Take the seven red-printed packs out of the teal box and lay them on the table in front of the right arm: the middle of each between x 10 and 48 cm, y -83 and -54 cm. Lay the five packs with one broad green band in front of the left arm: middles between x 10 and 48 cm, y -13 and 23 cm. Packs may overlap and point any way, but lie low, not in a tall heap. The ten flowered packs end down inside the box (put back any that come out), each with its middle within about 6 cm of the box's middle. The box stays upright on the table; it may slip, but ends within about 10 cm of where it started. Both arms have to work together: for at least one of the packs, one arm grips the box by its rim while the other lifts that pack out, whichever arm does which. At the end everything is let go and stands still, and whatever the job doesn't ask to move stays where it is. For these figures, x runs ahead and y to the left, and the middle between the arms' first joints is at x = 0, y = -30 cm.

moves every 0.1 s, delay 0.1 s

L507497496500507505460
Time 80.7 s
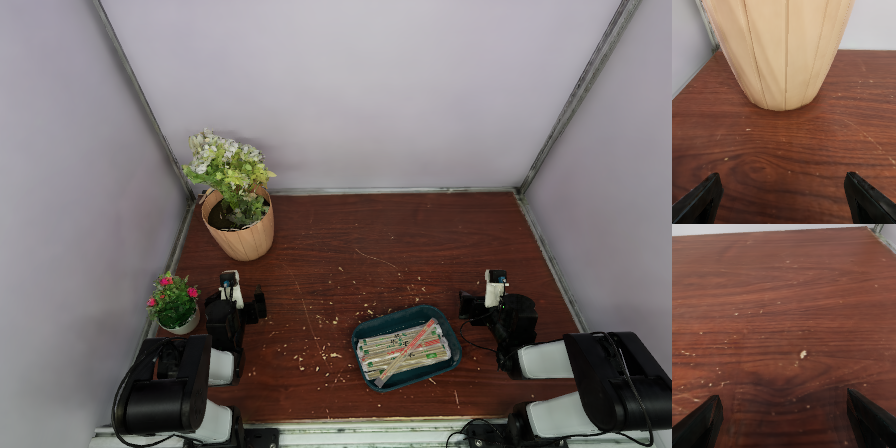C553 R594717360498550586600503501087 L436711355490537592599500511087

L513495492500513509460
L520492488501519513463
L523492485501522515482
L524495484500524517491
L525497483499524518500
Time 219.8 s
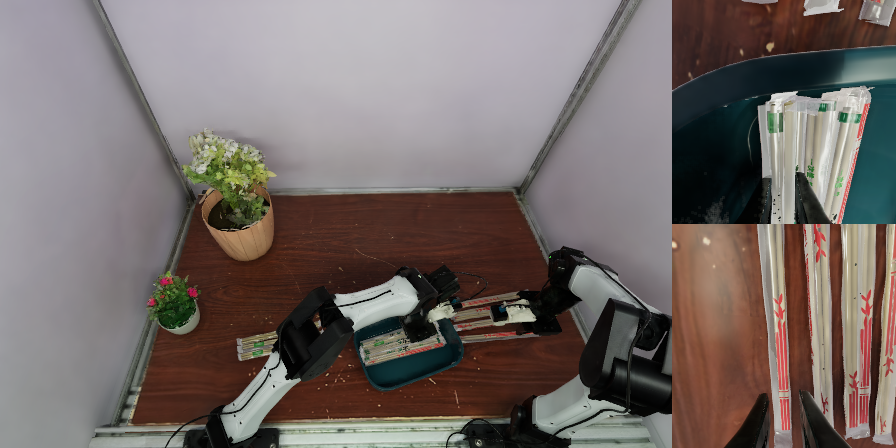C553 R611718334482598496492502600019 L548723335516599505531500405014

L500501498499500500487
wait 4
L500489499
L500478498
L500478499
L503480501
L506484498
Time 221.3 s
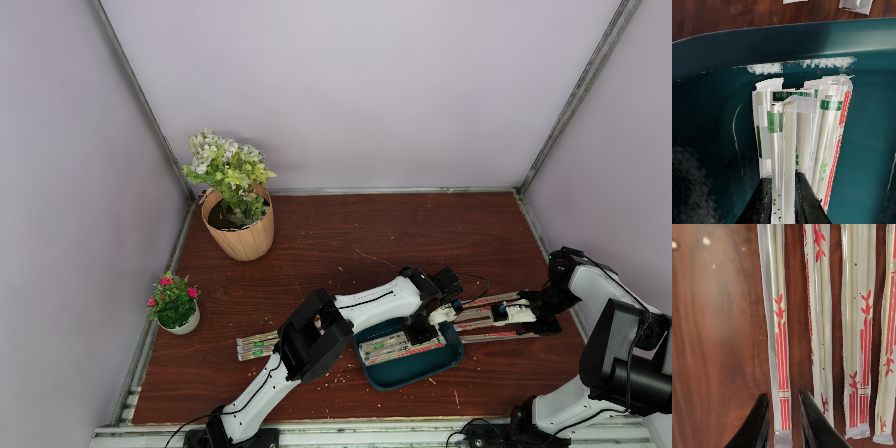C553 R611718334482598496492502600019 L547721332513599502530498405014

L505494502502499496490
L507495503502499496490
L507495503502499496490
L507494502502499496490
L507494503502499496490
L507494502502499496490
L507494502502499496490
L507494503502499496490
L507494503502499496490
L507494502502499496490
L507492503502499496490
L507490503502499496490
L507490503502499496490
L507490503502499496490
L507490503502499496490
L507490502502499496490
L507490503502499496490
L507490503502499496490
L507490503502499496490
L507490503502499496490
L506487503502499496490
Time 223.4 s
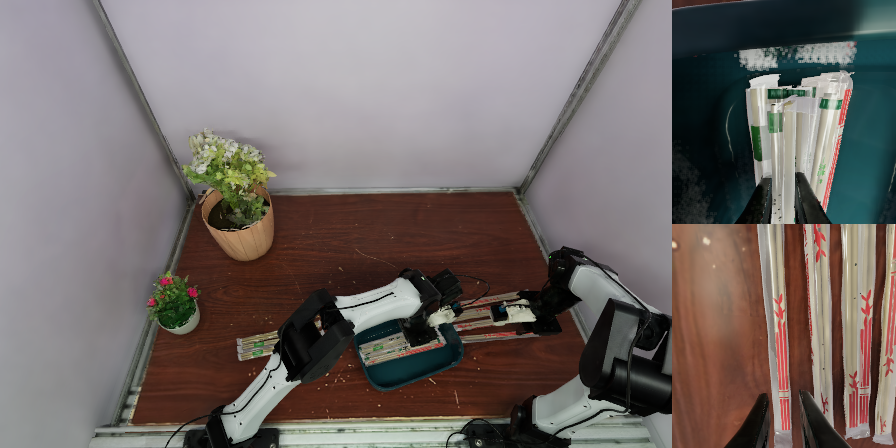C553 R611718334482598496492502600019 L547722331512599502530498405014

L506484502502500496490
L505485502502500497490
L503485501
L503485501
L503485501
L503485501
L503485501
L502486500
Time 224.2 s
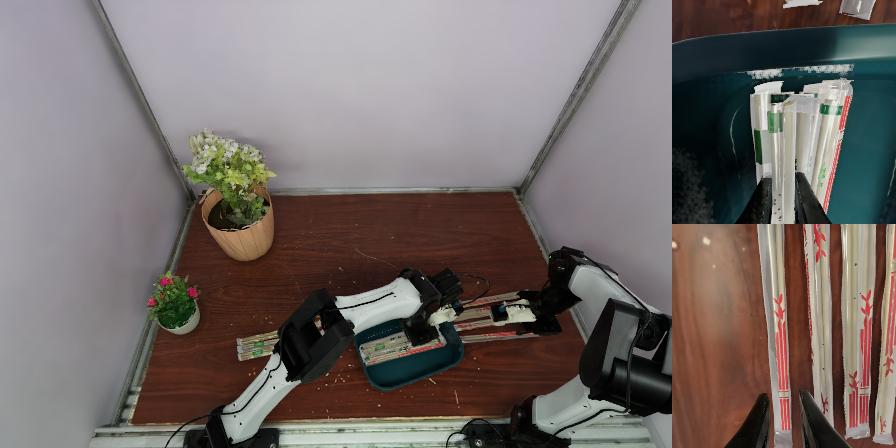C553 R611718334482598496492502600019 L548722332514599503531498405014

L501488500
L500492499
L499498500
L498502500
L498503500
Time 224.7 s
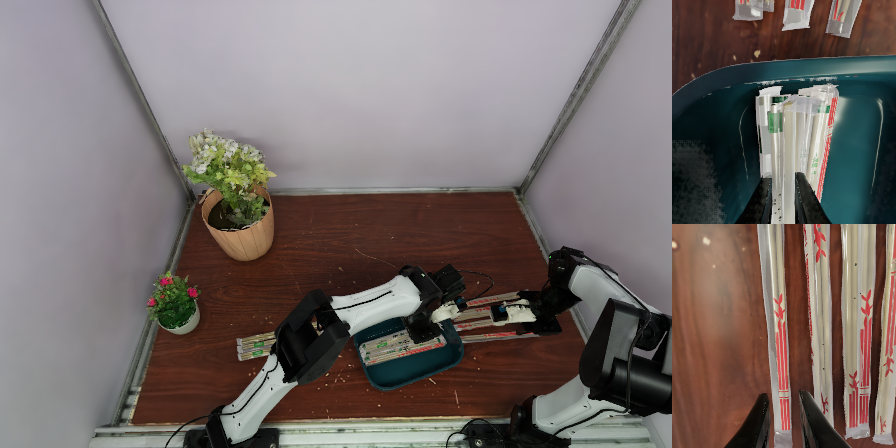C553 R611718334482598496492502600019 L549718332516599504531499405014

L499503500
L499503500
L499503500
L499503501
L499503500
L499503500
L500503500
L499503500
L499503500
L500503500
L500502500
L500502500
L500502500
L500504499
L500506498
L500508498
L500509498
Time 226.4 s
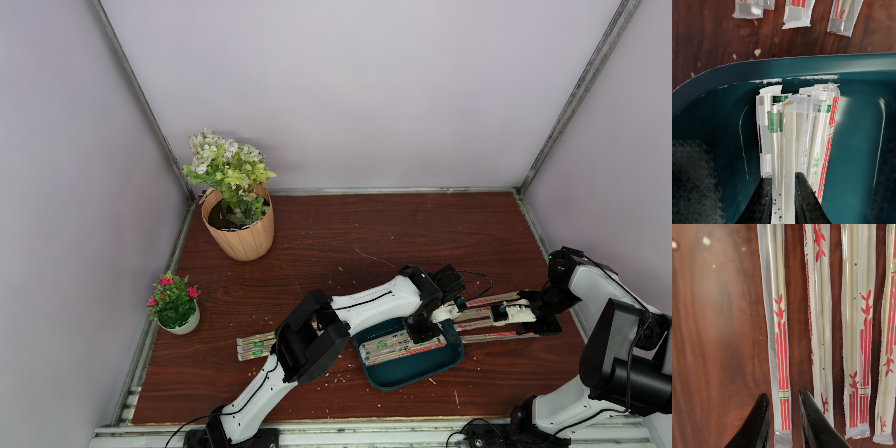C553 R611718334482598496492502600019 L549718332516599505531499405014

L500509499
L500509499
L499509499
L499508499
L499507499
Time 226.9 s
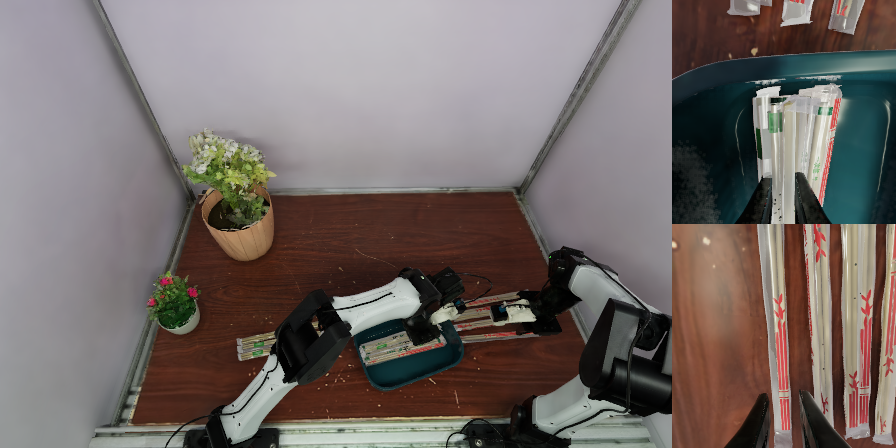C553 R611718334482598496492502600019 L549719332517598505531499405014

L499507499
L498507498
L498507498
L498506498
L499505499
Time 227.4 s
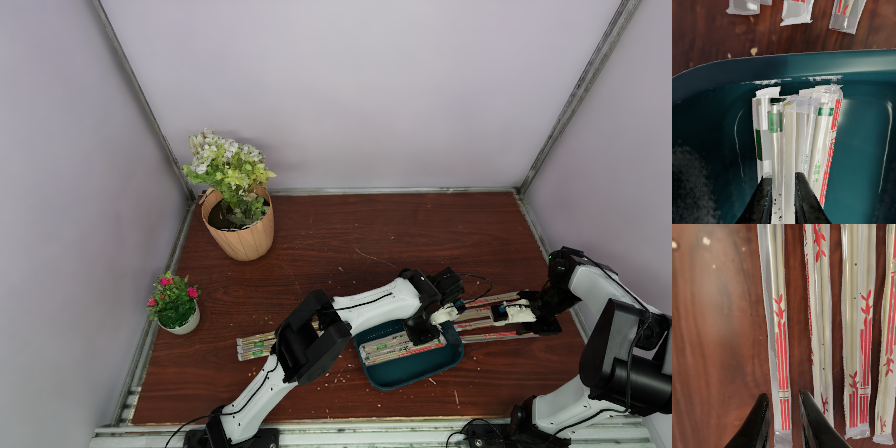C553 R611718334482598496492502600019 L549720332517598505531499405014

L499504499
L499504499
L499504499
L500503499
hold
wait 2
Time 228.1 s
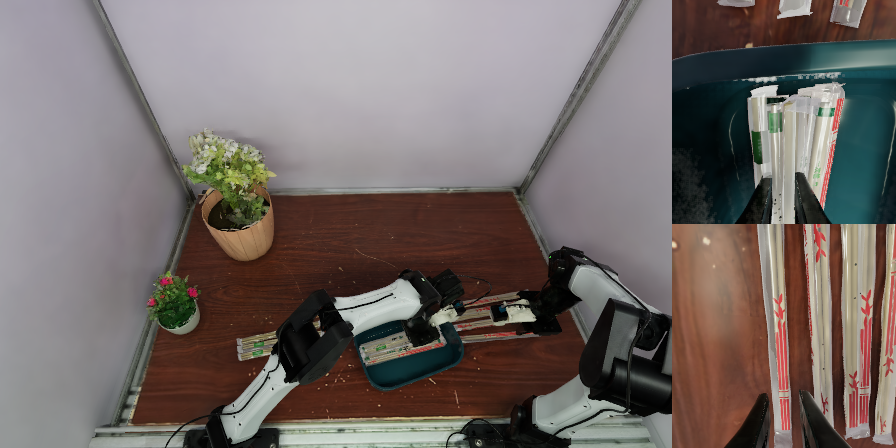C553 R611718334482598496492502600019 L549721331516599504531499405014

hold
L500499501500500500514
L500499501500500500510
L500499501500500500508
hold
hold
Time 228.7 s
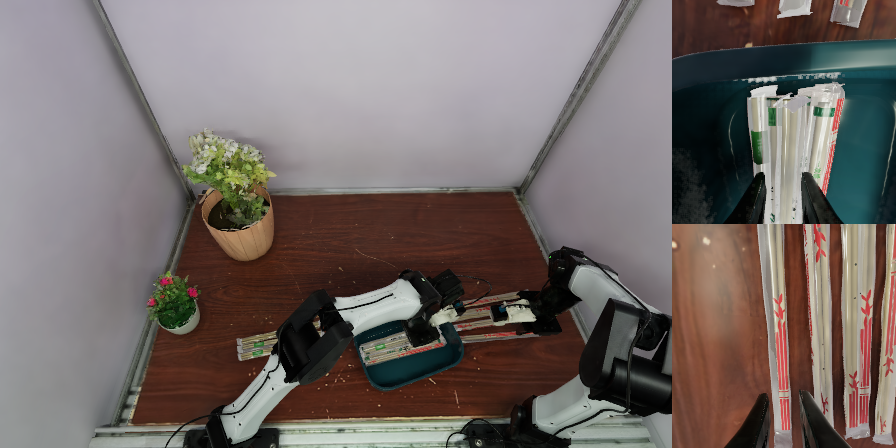C553 R611718334482598496492502600019 L549721331516599504531499405024

hold
L500492501
L500485501
L501486501
L501489501
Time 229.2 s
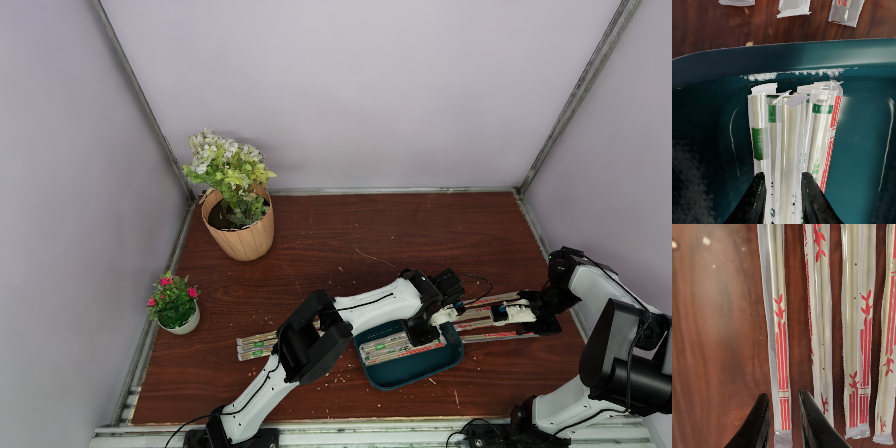C553 R611718334482598496492502600019 L549720331515599504531499405024

L499494500
L499495500
L500495501
L500495501
L501494501
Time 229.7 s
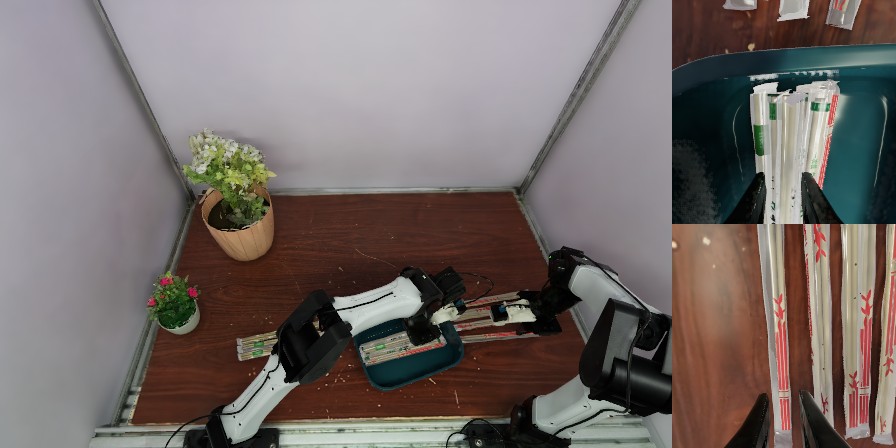C553 R611718334482598496492502600019 L549719331515599504531499405024

L501495501
L501495501
L502495501
L502495501
L501495501
L501497501
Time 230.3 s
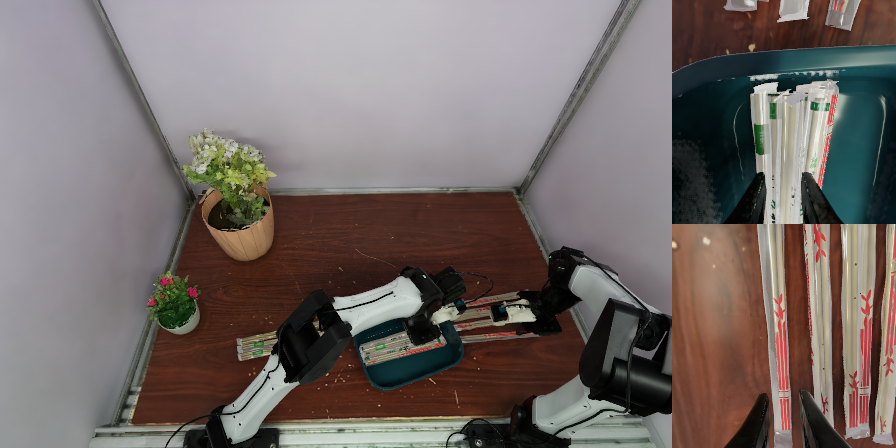C553 R611718334482598496492502600019 L549718331515599504531499405024

L500497500
L500497500
L500497501
L500497500
L500497500
L500497500
L500498500
L500498500
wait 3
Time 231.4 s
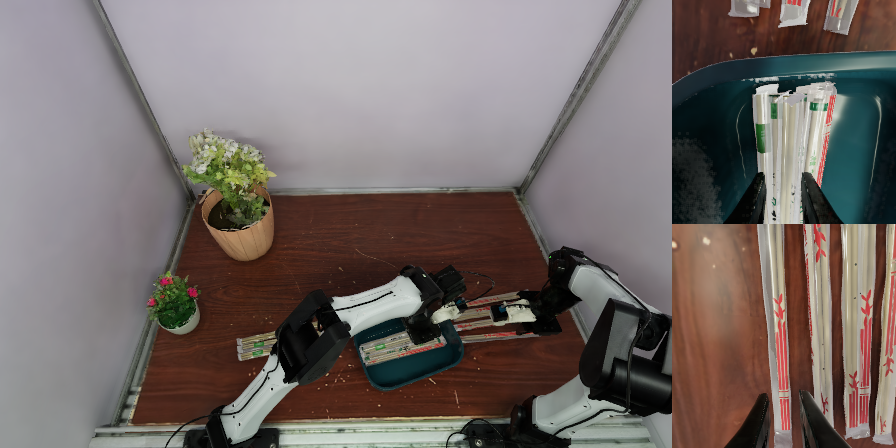C553 R611718334482598496492502600019 L549717331516599504531499405024

hold
hold
L500502500500500500507
L500502500500500500506
hold
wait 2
